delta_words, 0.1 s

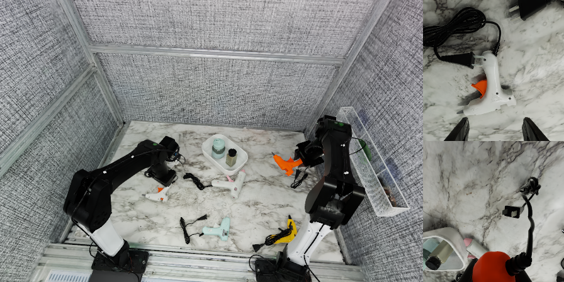R 386 676 467, -13 98 18, 36 21 -91, 28. L -195 770 422, -4 100 8, 84 8 -53, 53. Camera 879, 2 76 65, 100 -2 0

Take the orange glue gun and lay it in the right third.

R right 9 down 44 near 19 tipnear 8 cw 11 tipleft 1 close 28 L right 2 down 14 away 8 tipnear 4 ccw 2 tipright 2 open 1
